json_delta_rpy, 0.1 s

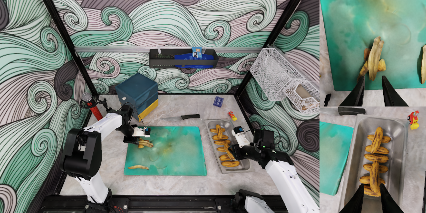R 242 -325 109, 52 12 -85, 21 -98 -1, 36. L 313 190 59, -2 -34 -94, -100 4 1, 36. Camera -58 58 799, 65 0 -76, 0 -100 0

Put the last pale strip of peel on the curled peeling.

{"right": {"grip": 0.39}, "left": {"position": {"x": -11.0, "y": -0.4, "z": 4.5}, "rotation": {"roll": 0.8, "pitch": 0.3, "yaw": 0.1}, "grip": 0.44}}
